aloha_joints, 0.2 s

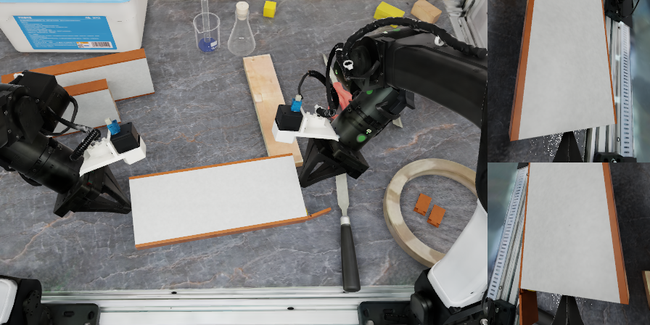R joints 17 99 68 -74 -42 -79, 205 -121 113, -39 57 -72, 91 13 -39, 0. L joints -8 76 47 -67 46 64, 156 161 117, -20 -67 -71, -90 -15 40, 0. Camera -119 -8 727, 50 -2 -87, -1 -100 2
[-0.148, 1.334, 0.818, -1.169, 0.797, 1.123, 0.00, 0.299, 1.723, 1.181, -1.292, -0.727, -1.376, 0.00]

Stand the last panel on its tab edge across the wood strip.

[-0.228, 1.240, 0.948, -0.988, 0.847, 1.082, 0.00, 0.299, 1.572, 1.228, -1.182, -0.876, -1.399, 0.00]
